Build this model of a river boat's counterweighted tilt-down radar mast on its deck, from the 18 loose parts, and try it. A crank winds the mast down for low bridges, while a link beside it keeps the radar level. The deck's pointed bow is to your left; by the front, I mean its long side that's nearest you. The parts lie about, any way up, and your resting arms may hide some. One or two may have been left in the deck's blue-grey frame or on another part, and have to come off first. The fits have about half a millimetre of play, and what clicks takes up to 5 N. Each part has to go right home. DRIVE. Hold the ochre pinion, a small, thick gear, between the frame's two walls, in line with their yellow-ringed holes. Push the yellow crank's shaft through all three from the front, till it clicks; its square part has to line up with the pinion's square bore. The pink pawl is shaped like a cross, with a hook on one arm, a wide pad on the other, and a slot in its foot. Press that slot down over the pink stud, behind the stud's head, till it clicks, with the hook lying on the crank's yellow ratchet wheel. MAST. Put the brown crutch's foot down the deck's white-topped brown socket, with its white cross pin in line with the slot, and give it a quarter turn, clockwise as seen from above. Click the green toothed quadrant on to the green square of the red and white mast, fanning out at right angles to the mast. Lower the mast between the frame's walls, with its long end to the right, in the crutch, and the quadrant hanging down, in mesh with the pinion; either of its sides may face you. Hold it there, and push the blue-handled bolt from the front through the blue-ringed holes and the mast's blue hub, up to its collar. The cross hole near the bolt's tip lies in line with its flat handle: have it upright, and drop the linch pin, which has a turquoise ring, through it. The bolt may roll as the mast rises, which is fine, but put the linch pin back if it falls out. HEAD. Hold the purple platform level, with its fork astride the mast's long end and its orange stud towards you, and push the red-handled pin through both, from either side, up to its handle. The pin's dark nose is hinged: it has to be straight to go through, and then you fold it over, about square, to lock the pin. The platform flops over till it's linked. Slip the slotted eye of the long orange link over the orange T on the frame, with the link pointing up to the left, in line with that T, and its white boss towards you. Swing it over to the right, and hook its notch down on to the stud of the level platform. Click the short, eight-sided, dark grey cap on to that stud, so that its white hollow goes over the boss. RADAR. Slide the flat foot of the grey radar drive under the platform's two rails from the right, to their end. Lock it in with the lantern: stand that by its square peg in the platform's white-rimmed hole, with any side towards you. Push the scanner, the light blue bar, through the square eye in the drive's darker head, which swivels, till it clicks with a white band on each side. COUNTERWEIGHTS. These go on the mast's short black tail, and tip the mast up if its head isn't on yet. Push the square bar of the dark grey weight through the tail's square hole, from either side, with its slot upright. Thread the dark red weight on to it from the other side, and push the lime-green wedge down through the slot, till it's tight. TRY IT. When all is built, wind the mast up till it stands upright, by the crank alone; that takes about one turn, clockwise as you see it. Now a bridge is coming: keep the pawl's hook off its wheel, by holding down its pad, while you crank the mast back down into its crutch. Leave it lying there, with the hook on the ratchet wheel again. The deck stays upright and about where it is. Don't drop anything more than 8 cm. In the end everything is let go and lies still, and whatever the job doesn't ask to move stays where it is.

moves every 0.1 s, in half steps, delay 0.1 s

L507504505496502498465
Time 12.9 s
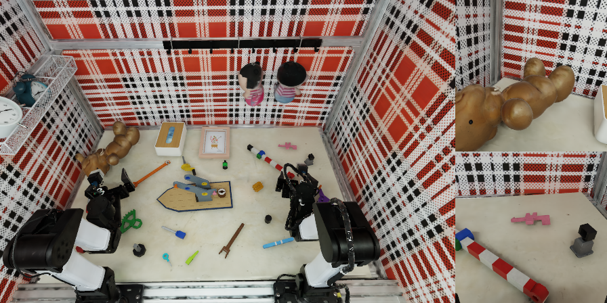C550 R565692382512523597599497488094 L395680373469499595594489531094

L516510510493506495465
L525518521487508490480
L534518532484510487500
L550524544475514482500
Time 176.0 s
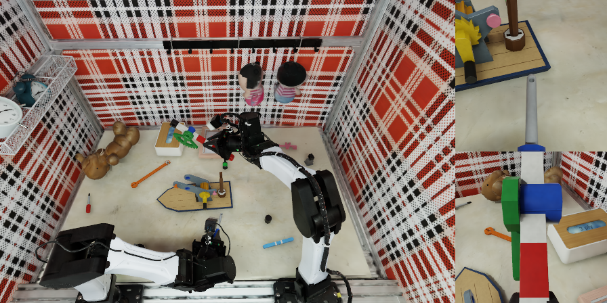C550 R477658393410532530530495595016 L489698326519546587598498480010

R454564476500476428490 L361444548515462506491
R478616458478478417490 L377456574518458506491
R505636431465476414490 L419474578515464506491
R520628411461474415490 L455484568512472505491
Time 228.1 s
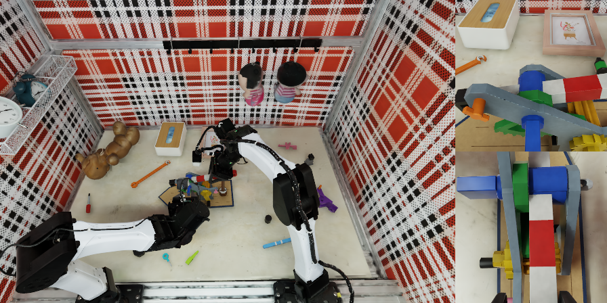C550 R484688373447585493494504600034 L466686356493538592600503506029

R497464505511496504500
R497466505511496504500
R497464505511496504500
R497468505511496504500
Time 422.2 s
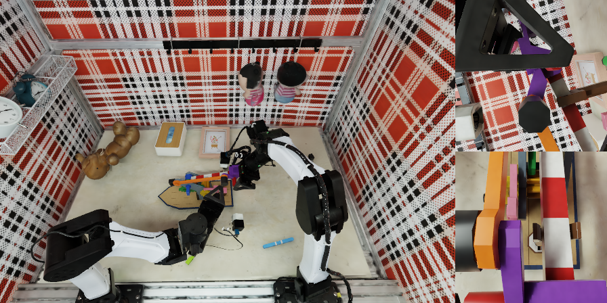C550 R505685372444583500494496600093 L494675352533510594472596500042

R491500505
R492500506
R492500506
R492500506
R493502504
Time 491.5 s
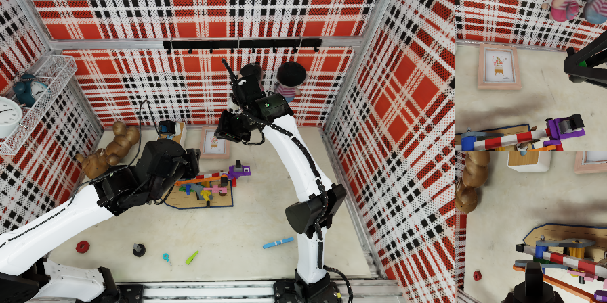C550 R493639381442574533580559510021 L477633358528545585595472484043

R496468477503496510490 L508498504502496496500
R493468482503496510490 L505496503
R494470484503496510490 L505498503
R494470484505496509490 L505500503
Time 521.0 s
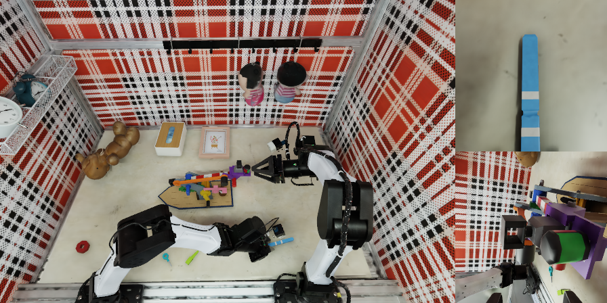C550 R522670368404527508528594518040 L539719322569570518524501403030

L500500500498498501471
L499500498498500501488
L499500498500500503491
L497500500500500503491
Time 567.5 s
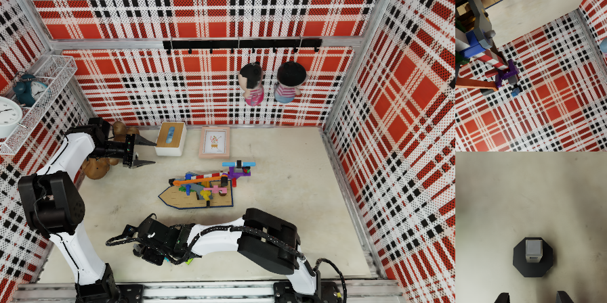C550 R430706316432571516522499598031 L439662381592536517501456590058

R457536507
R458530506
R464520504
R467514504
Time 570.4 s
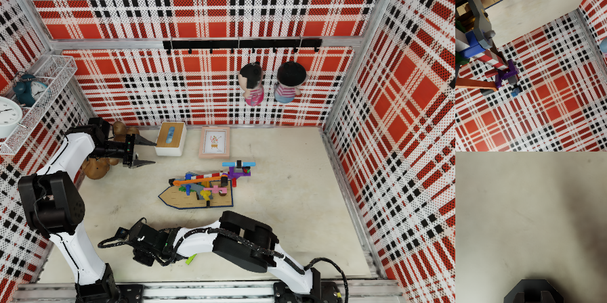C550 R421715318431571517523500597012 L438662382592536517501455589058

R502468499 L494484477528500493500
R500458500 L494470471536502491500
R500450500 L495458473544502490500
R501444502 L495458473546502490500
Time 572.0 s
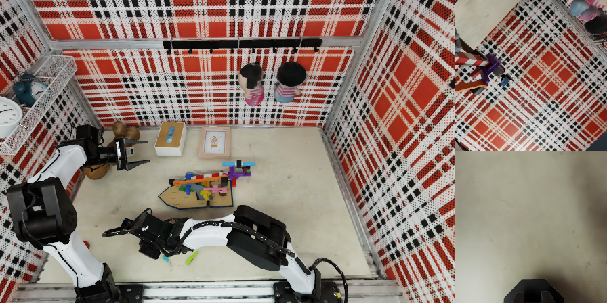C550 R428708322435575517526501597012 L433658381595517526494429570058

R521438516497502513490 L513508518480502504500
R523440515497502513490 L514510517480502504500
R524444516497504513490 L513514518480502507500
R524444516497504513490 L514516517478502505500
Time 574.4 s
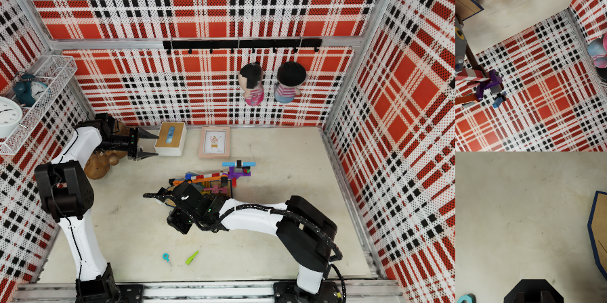C550 R452692337432570523539508592012 L438666394594531516499455589058

R512438521512500521490
R512436521514500520490
R511436522514500520490
R509434524515500521490
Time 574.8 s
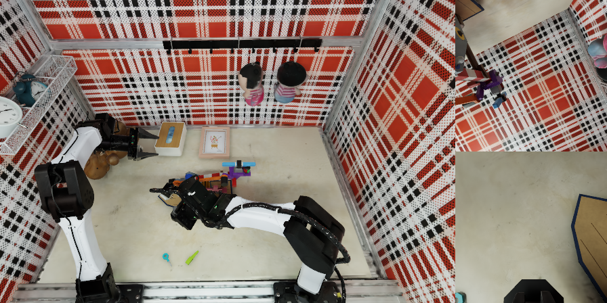C550 R456689341431567526541506591012 L438666394594531516499455589058

R509436524515500521490
R508438522515500518490
R505438522515500518490
R505436522517500520490
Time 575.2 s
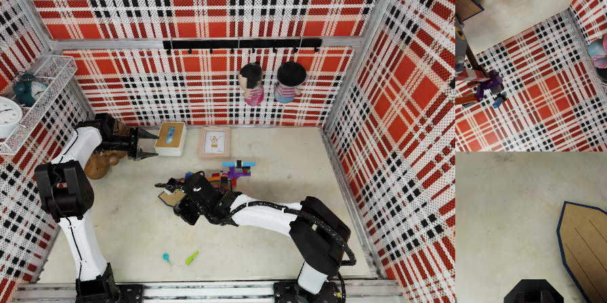C550 R458686344430565529542504591012 L438666394594531516499455589058

R506434523517500520490
R506434523517502520490
R505434522518502519490
R505436522518500519490
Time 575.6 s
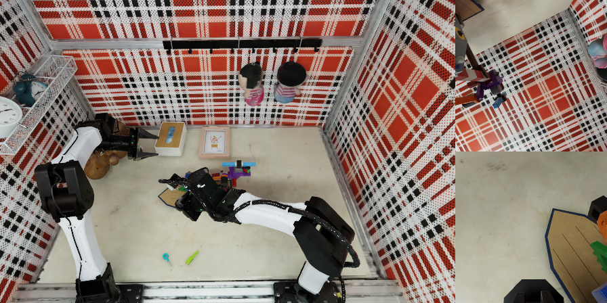C550 R459683347429562532543502590012 L438666394594531516499455589058

R506436523519502520490
R507434528519502520490
R506434526521502519490
R505432527521502519490
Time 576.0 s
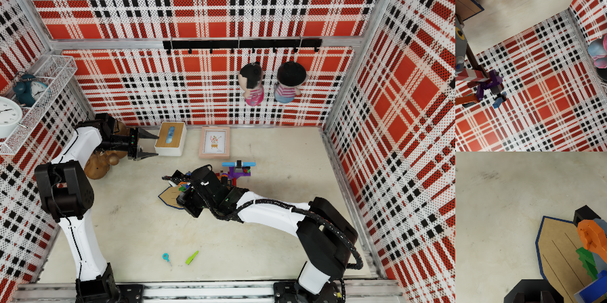C550 R461681350428559536544500590012 L438666394594531516499455589058

R503430526521502519490
R505430527521504519490
R505428527521504519490
R504426530522504521490
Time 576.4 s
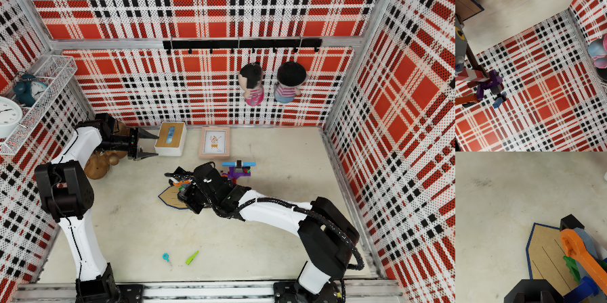C550 R461679353427557538545497589012 L438666394594531516499455589058

R504424530524504519490
R503422532524504519490
R503420532524504519490
R501418533524506519490
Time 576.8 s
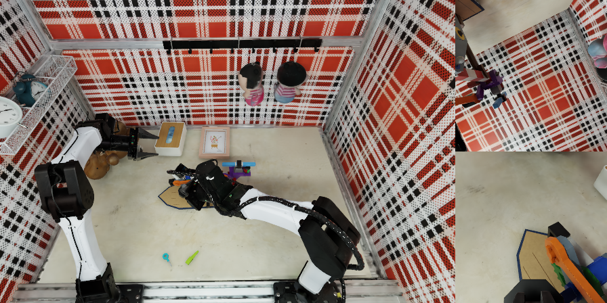C550 R462677356427554542546494589012 L438666394594531516499455589058

R501414536525506521490
R498412535525506521490
R498408538526506522490
R496408539526506522490
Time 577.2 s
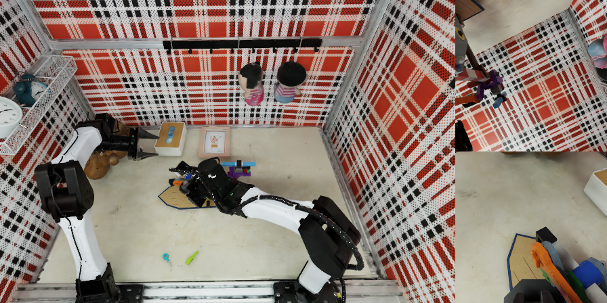C550 R463675359427551545548491587012 L438666394594531516499455589058

R495406541526506522490
R492408540525506521490
R492412540525506521490
R490418542522506521490
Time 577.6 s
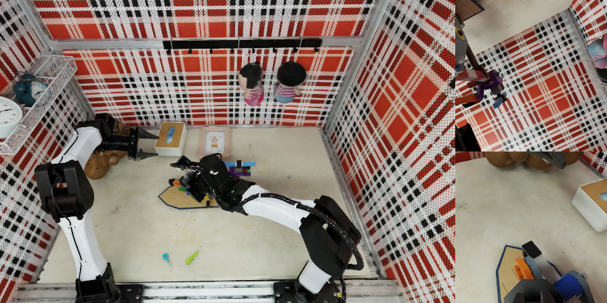C550 R463671362426547548549489586012 L438666394594531516499455589058

R492428543521508519490
R492434543520508517490
R490436542520508517490
R489436543520508517490
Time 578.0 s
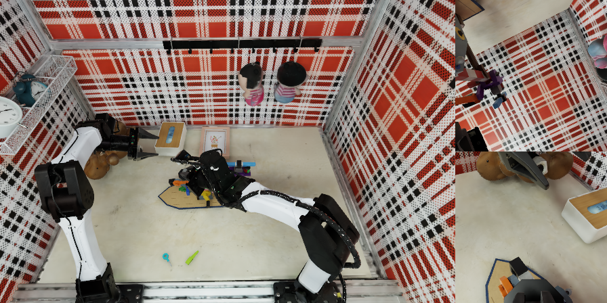C550 R462667367426543552552487584012 L438666394594531516499455589058

R489434546520508517490
R491436539518506516490
R495440528518504516490
R497444521517504514490
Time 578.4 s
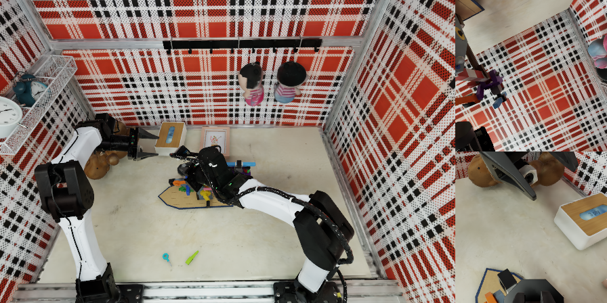C550 R461666370427541555554486583012 L438666394594531516499455589058

R496446517514502514490
R497448515514502514490
R497450515513502513490
R496452514513502513490
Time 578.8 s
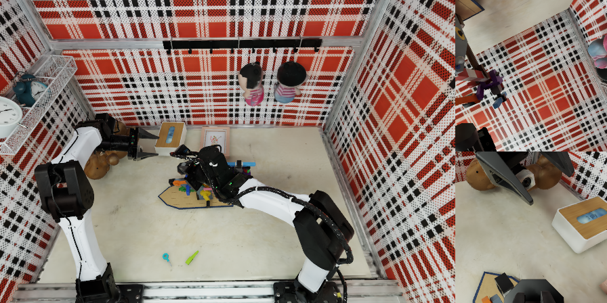C550 R461664371426539555554485583012 L438666394594531516499455589058

R498460510510502509490
R498472504508502506490
R501484502
R502492499
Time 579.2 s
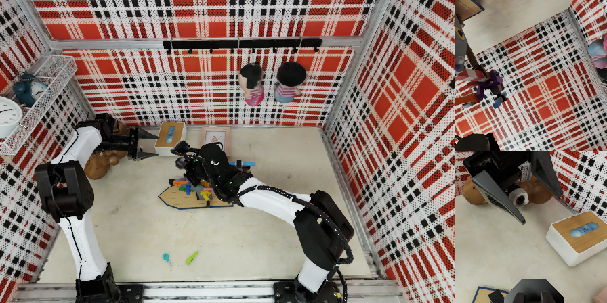C550 R461660373425533558556483581012 L438666394594531516499455589058

R502494499
R500494497
R500496497
R500496497
R500496497
R500496497
R502496499
R502496499
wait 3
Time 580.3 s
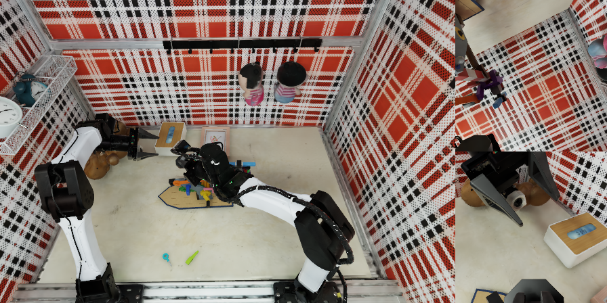C550 R461659373425532558556483581012 L438666394594531516499455589058

hold
R496500508498500501490
R494498518500502503490
R489496525501504504490
R487506531
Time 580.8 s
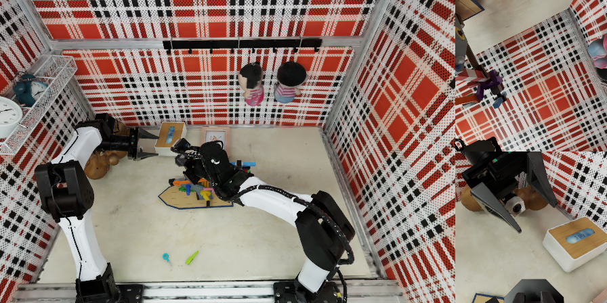C550 R460656374425530559557483581012 L438666394594531516499455589058

R485520536498504501490
R482532538497506500490
R481538537496506501490
R479536538496506501490
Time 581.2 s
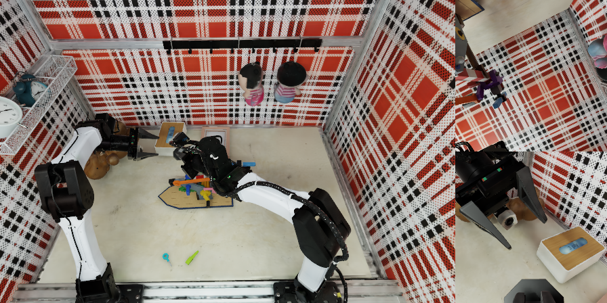C550 R459653377425527561558482579012 L438666394594531516499455589058

R478530539495506504490
R479528541497506505490
R478530539495506507490
R477536538494506505490
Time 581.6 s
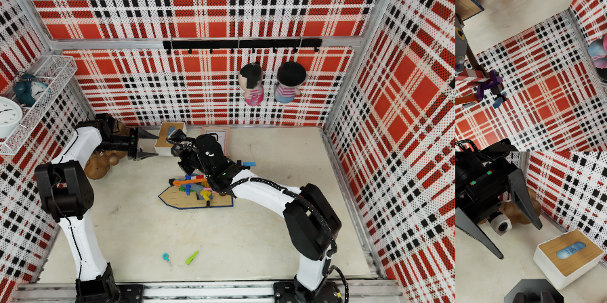C550 R456654382426526562560482578012 L438666394594531516499455589058

R477538538494506505490
R477538535493506504490
R478538534493506504490
R480540532493506504490
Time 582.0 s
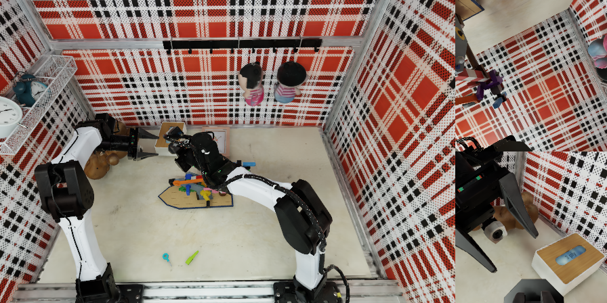C550 R453655386427524564562484577012 L438666394594531516499455589058

R479542531493504504490
R479546531493504504490
R476546528493504504490
R475546526493504504490
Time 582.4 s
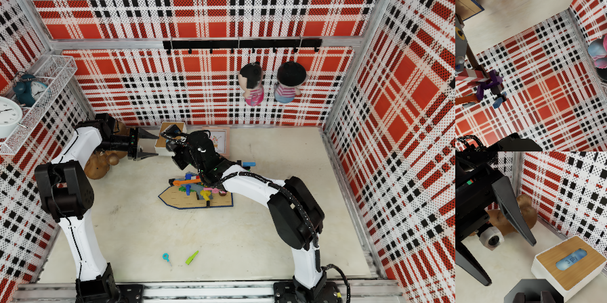C550 R451656389427523564563486577012 L438666394594531516499455589058

R475546526493504504490
R474546525493504504490
R475546523493504504490
R475548523493502504490
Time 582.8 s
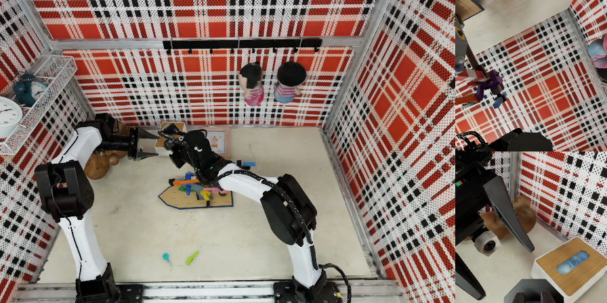C550 R448658392428523565564487576012 L438666394594531516499455589058

R480546519494502502490
R480544517494502502490
R486542512494502502490
R488538510494502502490
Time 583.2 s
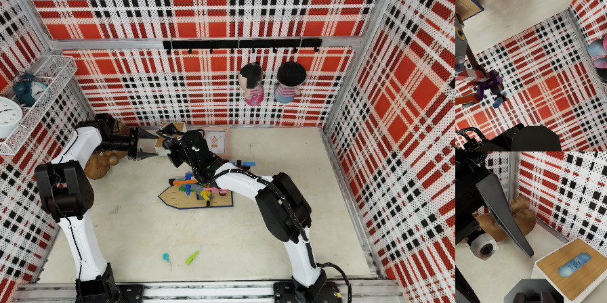C550 R446660394428522565565488575012 L438666394594531516499455589058

R491538508493502501490
R491538508494502499490
R491540508494502499490
R491540508494502499490
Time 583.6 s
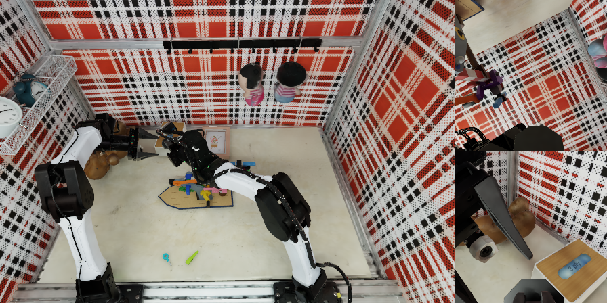C550 R446659394428522566565489575012 L438666394594531516499455589058

R491538505494500499490
R496526501
R497506500
R499496498
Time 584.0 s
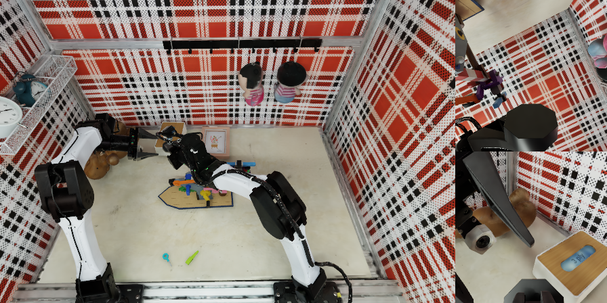C550 R445665395428524566565490575012 L438666394594531516499455589058

R500496497
hold
hold
R500502497
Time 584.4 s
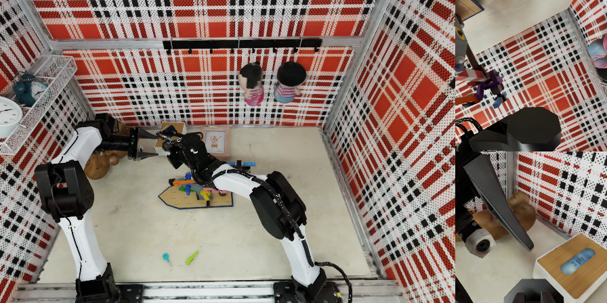C550 R445664396428523566566490575012 L438666394594531516499455589058

R499502496
R500502497
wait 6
L505502506503500500500
L512500514508500501500
L517502514507500502500
L523500512
L525500508
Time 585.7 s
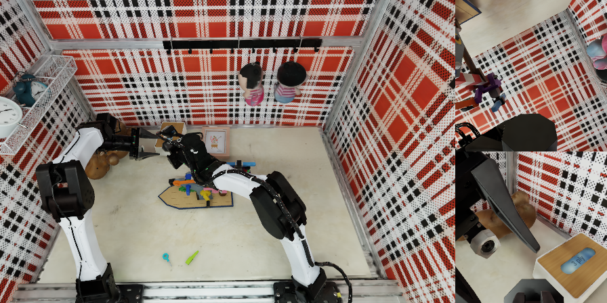C550 R445664395428523566566490575012 L440667395594531517500454589058

L524498506503500500500
L519496505
L518492506
L517492504504498502500
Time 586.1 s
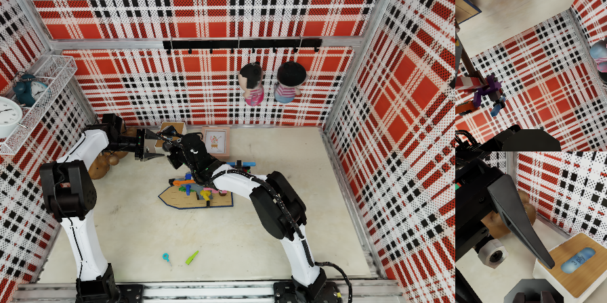C550 R445664395428523566566490575012 L443669396594531516500456590058

L515490503
L515492503503500503500
L513492503
L510494502500498503500
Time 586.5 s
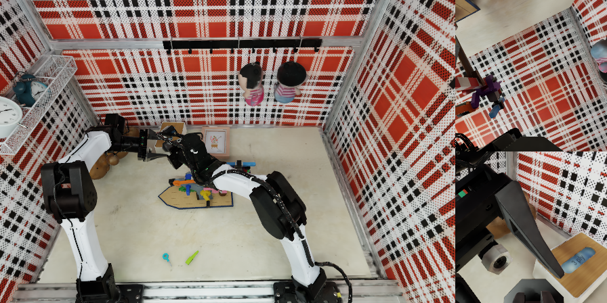C550 R445665395428523566566490575012 L446669395594530515500456590058

L508496501
L506496501
L504494502
L503490503504500505500
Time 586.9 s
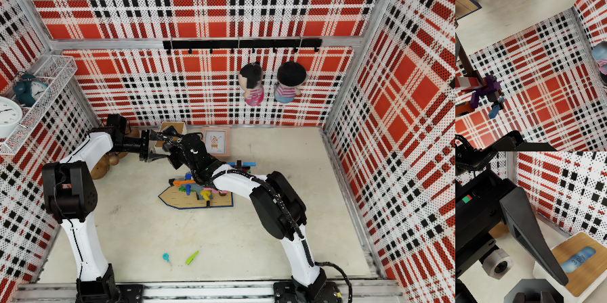C550 R445665395428523566566490575012 L446670395594530515499458591058

L500490503504500505500
L501490502504500505500
L500490503505500503500
L500492503505500503500
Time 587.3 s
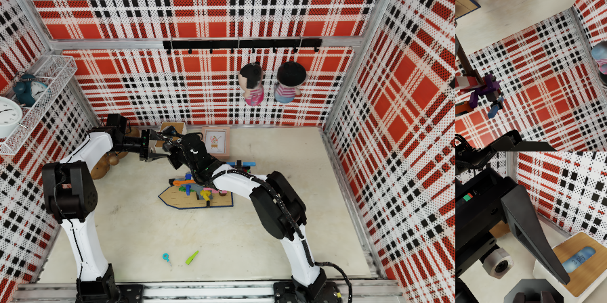C550 R445665395428523566566490575012 L447669395594530515499458591058

L500492503505500503500
L500494503
L500496500
hold
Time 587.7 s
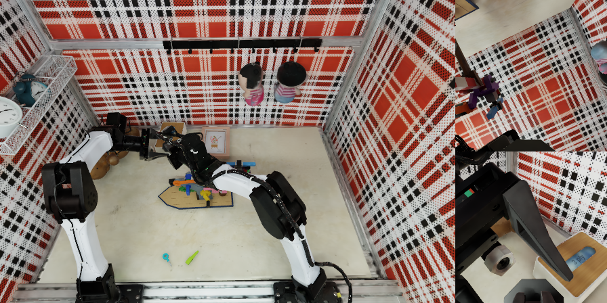C550 R445665395428523566566490575012 L447669396594531516499457590058

L499498498501500502460
L500500500500500500460
L500500500500500500460
L498500501500500500462
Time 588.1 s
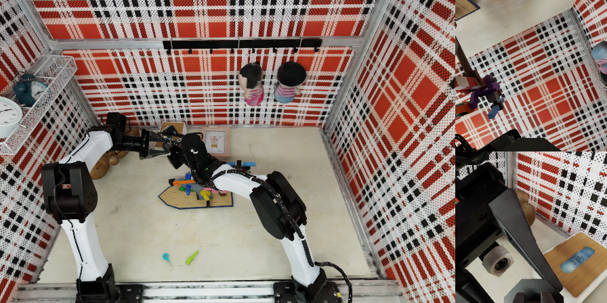C550 R445664396429523566566491575012 L447669395594531515500457590040

L498500501500500500461
L498500501500500500461
hold
hold
hold
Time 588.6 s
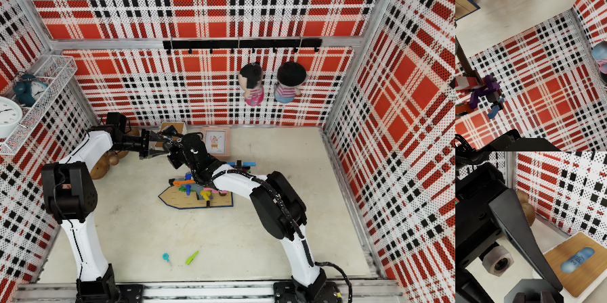C550 R445664396429523566566491575012 L447668395594531515500457590040

hold
hold
R500502500499500498518
R502500499500500500518
R502500499500500500515
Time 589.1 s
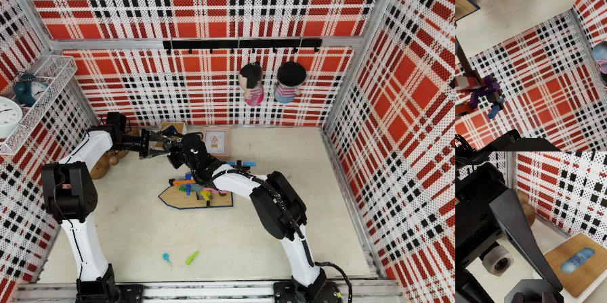C550 R445664395428523566566491575021 L447668395594532515500457590040

R501504502
R501510502
R501512502
R501512502
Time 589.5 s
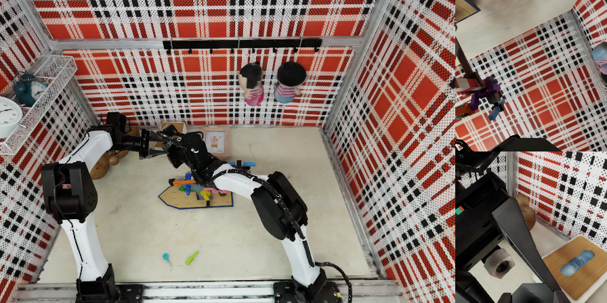C550 R445663395428522566566491575028 L447669395593532516500456590040

R501512502
R501512502
R501512502
R500508503
R500506503
R500506503
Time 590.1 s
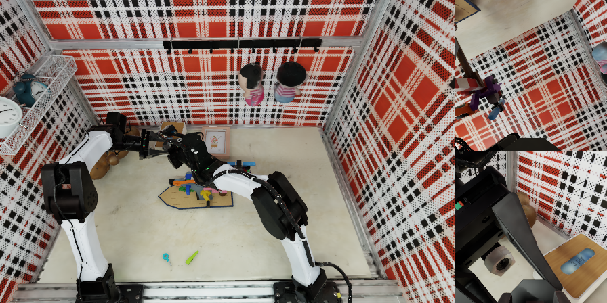C550 R445663395428523566566491575028 L447668395593532515500456590040

R500504503
R500504503
R498506501
R498506501
R498506501
R498506501
R498506501
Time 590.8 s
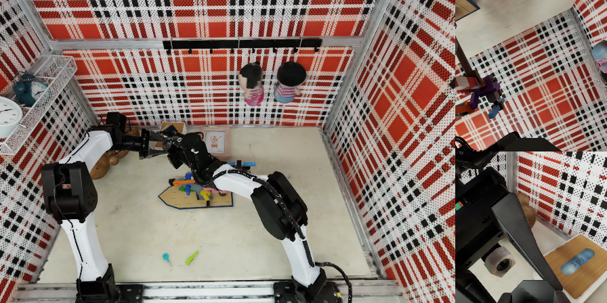C550 R445663395428522566566491575028 L447668395594531515500457590040

R498506501
R498506501
R498506501
R498506501
R498504501
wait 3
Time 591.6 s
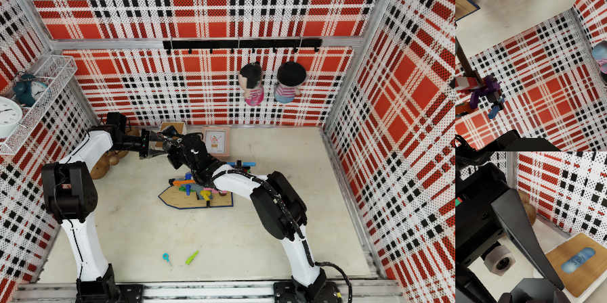C550 R445664395428523566566491575028 L447668395594531515500457590040

hold
L491498502501496502490
L481494505501492502490
L474490506501490504490
L463486505502486506490
L455484506504484507490
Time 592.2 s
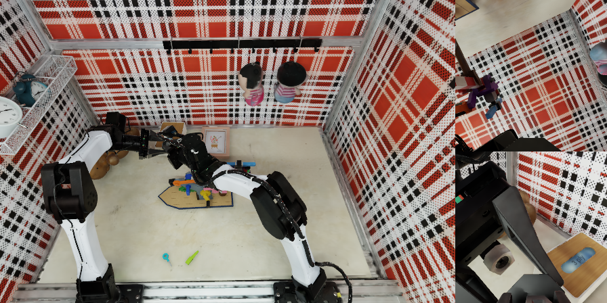C550 R445664395428523566566491575028 L446668396594531516498458591040

L454480504505482509490
L457476502508484509490
L462474501509484511490
R505496496 L463474502512486511490
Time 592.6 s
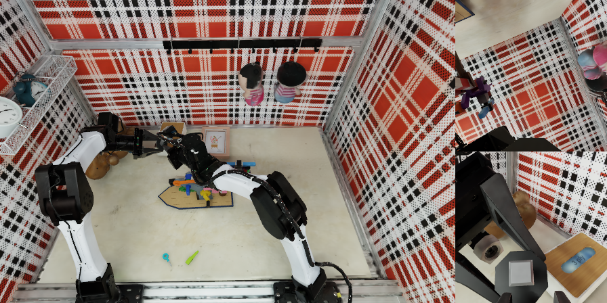C550 R445664395428523566566491575028 L440668397592532522492459591040

R511494494 L463478502510486512490
R517494489 L463480502509486511490
R523494484 L463480502509484511490
R530490480 L463478502509484511490
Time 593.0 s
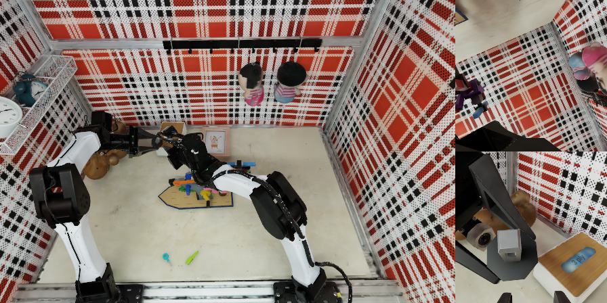C550 R446666395428524565565491575028 L435666398590533527488458590040

R533474478 L463476502510484512490
R535456476505502503500 L463476502512486511490
R535448476507502505500 L463478502510486512490
R535454476507502505500 L462478501510486512490
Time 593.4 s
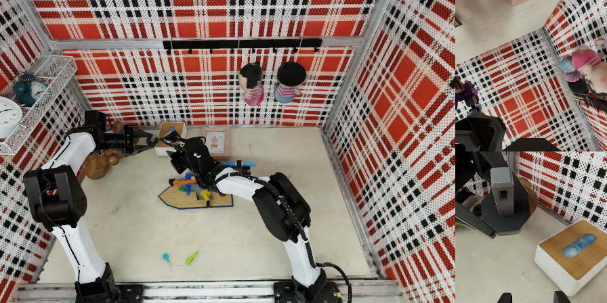C550 R448668392429527565565491575028 L432664399589534532485457589040

R536462475505500503500 L462478501510484512490
R530470480503498497500 L462476501512484511490
R525472487504496492500 L460476499513484513490
R517478496500492482500 L460476502513486513490
